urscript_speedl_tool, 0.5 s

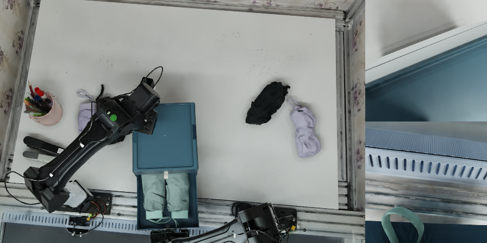R -32 1332 7, 2 95 32, -100 4 -4, 57. L -104 1219 331, 23 94 24, 94 -15 -31, 4. Camera 1455, 0 97 26, 100 0 0

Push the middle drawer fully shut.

speedl(in_tool([-0.111, 0.002, 0.044, -0.01, -0.30, -0.01]), a=5) # right
rq_move(95) # right
speedl(in_tool([0.000, 0.000, 0.000, 0.00, 0.01, 0.00]), a=5) # left
rq_move(246) # left
